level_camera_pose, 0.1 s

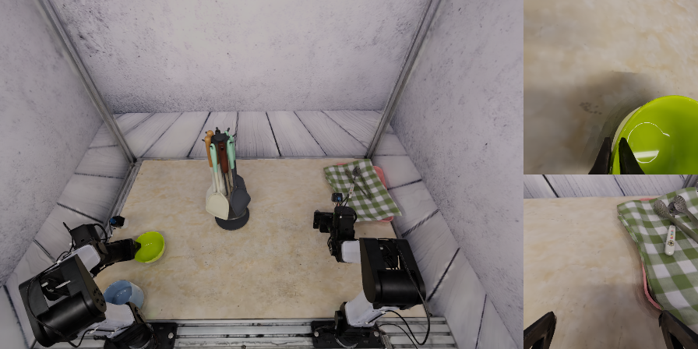R 258 824 538, 4 50 87, 100 -1 -5, 89. L -453 852 417, 22 78 59, 96 -28 1, 6. Camera 891, 0 74 67, 100 0 0
R565706384504550587600499495089 L387713354522578559596472501006

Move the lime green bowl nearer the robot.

L387713354522578559596472501035
